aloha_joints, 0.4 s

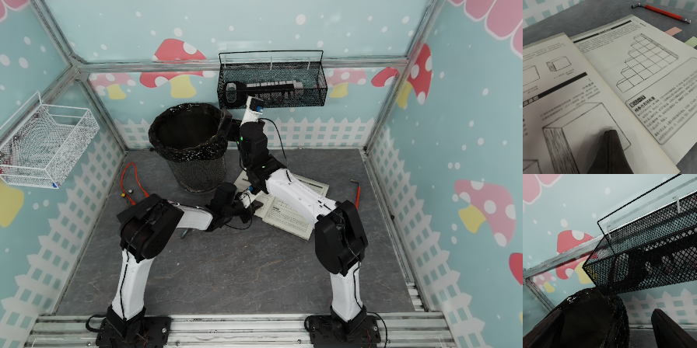R joints 37 112 98 18 20 24, 523 6 380, 96 26 7, 27 -86 -43, 79. L joints -35 126 66 28 23 14, 412 -61 34, 42 -77 -48, -88 -48 -1, 0. Camera -115 -62 882, 63 -1 -78, -1 -100 0
[-0.617, 2.196, 1.158, 0.493, 0.401, 0.247, 0.00, 0.646, 1.961, 1.718, 0.321, 0.353, 0.414, 0.84]

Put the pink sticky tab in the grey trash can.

[-0.617, 2.193, 1.160, 0.461, 0.397, 0.246, 0.00, 0.628, 1.860, 1.589, 0.054, 0.557, 0.775, 0.76]
